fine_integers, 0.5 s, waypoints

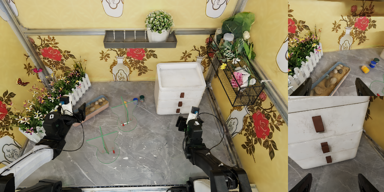R 344 -319 148, 94 -13 -31, -16 -98 -8, 76. L 376 247 227, 98 -16 -14, -16 -99 -1, 69. Camera -138 -71 894, 64 -2 -76, -2 -100 1
34446,-31885,14821,24945,-2777,18300,7625,37563,24668,22703,22918,-1958,19882,6896

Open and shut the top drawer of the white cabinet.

37212,-31319,16588,25440,-1165,18203,6075,41227,15079,27095,22443,-3661,18634,5532
